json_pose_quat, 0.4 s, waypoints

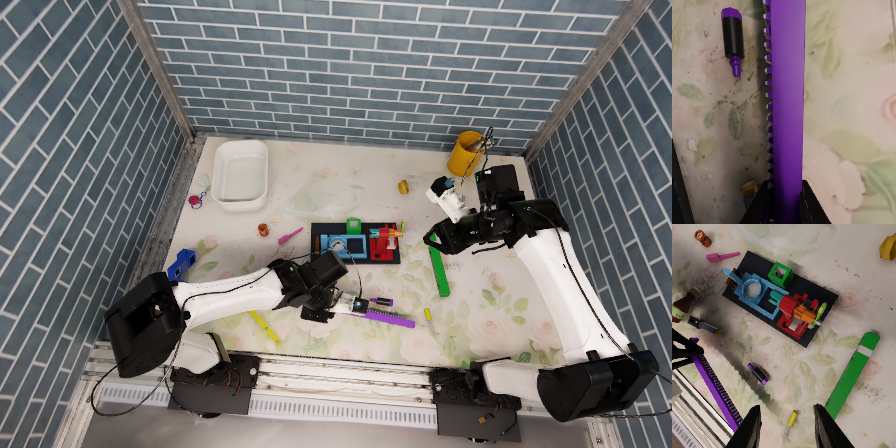R 278 -172 237, 27 46 -85, 60 -77 -22, 37. L 157 43 65, 10 -38 -92, -98 14 -16, 20. Camera -107 35 911, 51 2 -86, 7 -100 2
{"right": {"position": [0.278, -0.172, 0.237], "rotation": [0.186, -0.917, -0.287, -0.206], "gripper": 0.037}, "left": {"position": [0.157, 0.043, 0.065], "rotation": [0.085, 0.629, -0.752, 0.178], "gripper": 0.020}}

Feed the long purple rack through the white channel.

{"right": {"position": [0.282, -0.119, 0.236], "rotation": [0.154, -0.950, -0.252, -0.102], "gripper": 0.042}, "left": {"position": [0.196, 0.022, 0.095], "rotation": [0.080, 0.550, -0.766, 0.323], "gripper": 0.013}}
